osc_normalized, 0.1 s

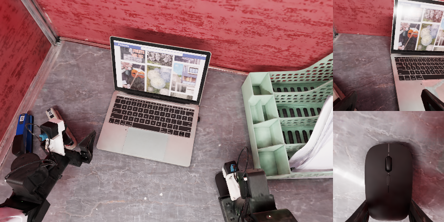R 317 -177 22, 21 12 -97, 48 -88 0, 57. L 390 301 102, 95 -8 -31, -4 -99 11, 94. Camera 242 -4 761, 38 10 -92, 23 -97 -1

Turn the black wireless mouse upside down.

[-0.013, -0.013, 0.035, -0.001, -0.044, 0.050, -0.02, 0.000, 0.000, 0.000, 0.000, 0.000, 0.000, -1.00]
